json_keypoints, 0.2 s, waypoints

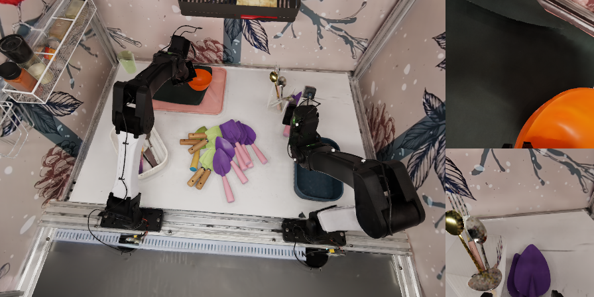R 401 -243 184, 95 -18 -25, -18 -98 3, 38. L 586 195 74, 51 -5 -86, 33 -91 25, 5. Camera -131 -3 843, 45 2 -89, 7 -100 1
{"right": {"points": [286.8, -221.7, 214.1, 406.2, -214.9, 183.6, 395.8, -271.9, 185.2]}, "left": {"points": [525.1, 201.0, 177.5, 590.4, 183.3, 77.6, 582.0, 206.3, 71.3]}}

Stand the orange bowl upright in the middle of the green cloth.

{"right": {"points": [301.2, -188.4, 228.5, 417.3, -186.0, 186.6, 406.2, -242.2, 192.3]}, "left": {"points": [522.5, 235.5, 207.9, 600.0, 212.7, 118.5, 594.7, 230.7, 111.6]}}
